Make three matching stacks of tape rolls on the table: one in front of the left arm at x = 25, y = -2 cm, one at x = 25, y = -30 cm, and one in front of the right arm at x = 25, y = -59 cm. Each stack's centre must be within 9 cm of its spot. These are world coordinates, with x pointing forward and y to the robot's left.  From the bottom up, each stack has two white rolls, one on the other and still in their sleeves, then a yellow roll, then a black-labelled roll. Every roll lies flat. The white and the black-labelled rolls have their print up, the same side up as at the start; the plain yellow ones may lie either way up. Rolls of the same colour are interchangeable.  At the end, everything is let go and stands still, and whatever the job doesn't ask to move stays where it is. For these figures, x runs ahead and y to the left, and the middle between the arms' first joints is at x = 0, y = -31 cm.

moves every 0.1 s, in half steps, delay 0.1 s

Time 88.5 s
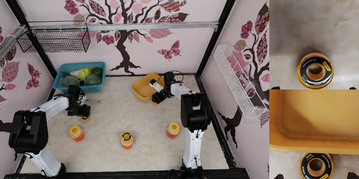C550 R536710401462585537573504568076 L417709372501597526600501492076

R502560503 L505554506
R501566502 L502552509
R500552503 L501532514
R498534507 L501518517
R498520507 L501508517
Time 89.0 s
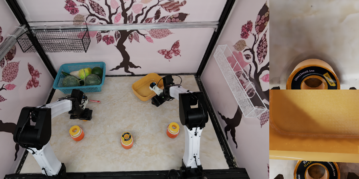C550 R536719401462586535573505568076 L418718371501597524600501491076

R498516504 L500504513
R499516498 L500502507
R499516496 L500502503
R498516494
R499516496
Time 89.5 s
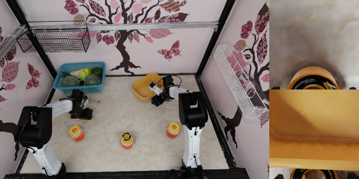C550 R536719402462585537573503568076 L418719373501597526600501491076

R499516496500500500489 L498500501499500498488
R499514496500500500489 L500500500497500500488
R499508496500500500493 L500500500498500501493
hold
R498498501 L500496503
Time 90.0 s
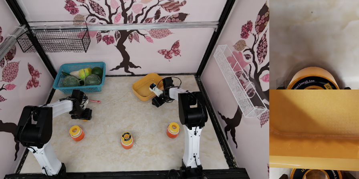C550 R536722401462585537573504568066 L418720373501597525600501492065

L500496503
R500498500500500500482 L500494503500500500482
R500498500500500500482 L501494504502500499482
R500498500500500500490 L501496504502500499490
R500498500500500500493 L501496504502500499493
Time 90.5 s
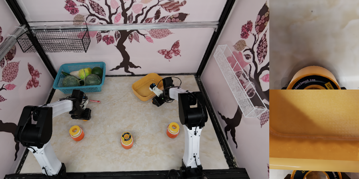C550 R536721402462585537573503568055 L418720373501597525600501492055

R500498500500500500493 L500498503502500499493
R500498500500500500493 L498496504502500499493
R504484495 L498490501
R507470492 L501480502
R511444481500504500490 L501464502
R515420471500508500490 L501448502
R520408457500514500490 L500434497
R523408452503520500490 L501422494
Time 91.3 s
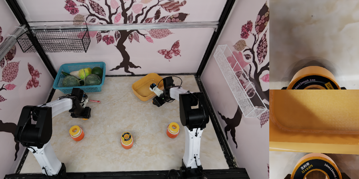C550 R536717399462585536574505567055 L418716374501597524600501492055

R526428442502526499490 L499418488
R528448435500528497490 L499422483503500500490
R530456434500530497490 L498428471
R528456435502530499490 L498432464
R530454437504530499490 L494436456498498501490
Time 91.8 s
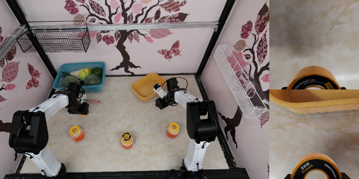C550 R540708386467586540582505557055 L418704372501597525600501492055

R530452437506530498490 L492440450
R531454436506530498490 L489450443
R532456433506530498490 L488458439
R533460432503532498490 L488472431
R532462427503530498490 L486484423497498500490
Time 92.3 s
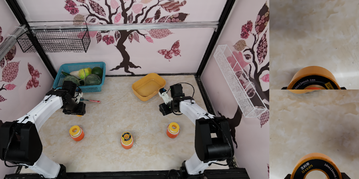C550 R544701372474585545590504544055 L418693365501596527600501492055

R532464427502530499490 L486490423
R533466424500530497490 L484488424497496500490
R534468423500530497490 L485488428
R535470420500530497490 L484488429
R533474419498530497490 L485494428
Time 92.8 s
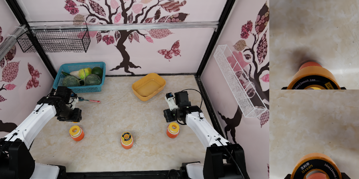C550 R549695358481584550596504529055 L416689353501596527600501493055

R531478426498528497490 L485498431
R526486442498524497490 L489504443
R523498447498518497490 L490512457
R521502456498514497490 L493520468
R520502460498512497490 L495522474
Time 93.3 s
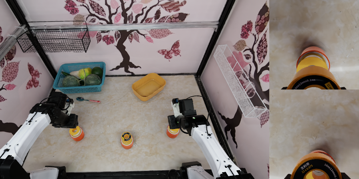C550 R553692346487584552598504517055 L414688344500596526600501495055

R518500468499510496490 L494518479
R516500478500510497490 L496512488
R513504487502508496490 L497510492
R512508496502506496490 L498512497
R510510503502506496490 L499514498
